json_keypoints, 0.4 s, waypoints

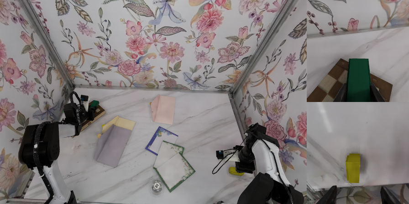R 221 -434 86, -2 -9 -100, 99 -15 0, 64. L 526 350 66, 89 -17 -43, -18 -98 0, 32. Camera -41 -37 861, 62 2 -78, 5 -100 1
{"right": {"points": [223.3, -423.2, 205.2, 179.6, -427.7, 85.9, 263.0, -440.0, 85.5]}, "left": {"points": [419.7, 369.6, 117.1, 521.6, 324.1, 65.7, 531.0, 375.3, 65.5]}}

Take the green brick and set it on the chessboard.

{"right": {"points": [218.4, -424.2, 195.0, 172.6, -429.6, 76.5, 256.1, -441.5, 74.8]}, "left": {"points": [417.1, 373.8, 107.1, 520.4, 336.4, 54.6, 526.8, 376.8, 54.3]}}
